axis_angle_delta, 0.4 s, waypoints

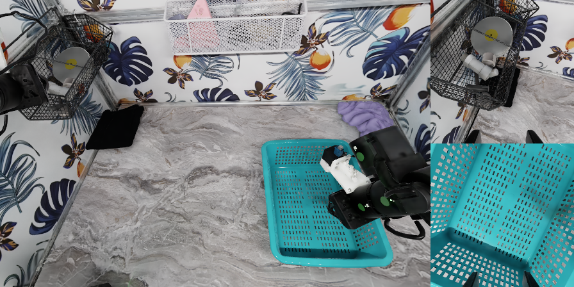R 227 -210 189, 30 15 -94, 43 -90 0, 36. L 343 404 438, 83 28 -49, 32 -95 -1, 36. Camera 0 -4 692, 61 12 -78, 8 -99 -9

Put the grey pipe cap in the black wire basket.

right position: 0.0 0.0 0.0; rotation: -0.93 -0.36 0.02 0.1; gripper: 3.7
left position: -0.5 -0.3 0.0; rotation: -0.65 -0.76 0.00 0.4; gripper: 3.6
